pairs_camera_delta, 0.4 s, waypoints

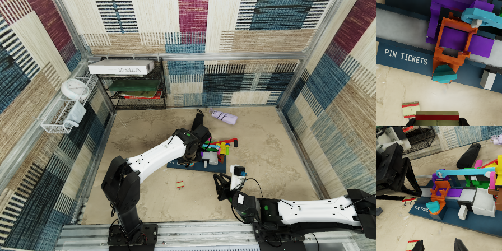R 127 212 723, -44 -50 75, 86 1 52, 29. L 4 157 809, 1 41 91, 99 -14 5, 35. Camera 863, -1 -63 -78

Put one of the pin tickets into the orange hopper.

R: rotation rx=+0.0 ry=-0.1 rz=+0.1 grip=-1 | L: position x=+10 y=-28 z=+37 rotation rx=-1.2 ry=+5.7 rz=+9.9 grip=-3
